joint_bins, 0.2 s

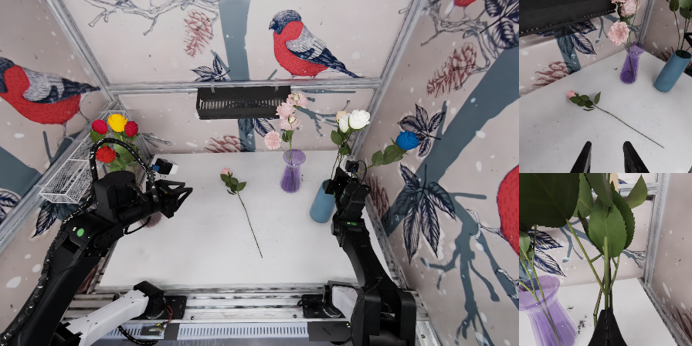R joints -7 62 35 25 0 3, 382 -349 276, 99 -11 -5, -11 -99 -6, 3. L joints -25 53 74 -46 11 6, 248 154 368, 72 -54 -43, -60 -80 -1, 30. Camera -120 -74 871, 64 1 -77, -1 -100 -2

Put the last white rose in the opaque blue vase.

128 128 127 127 127 128 0 128 128 128 128 128 128 81
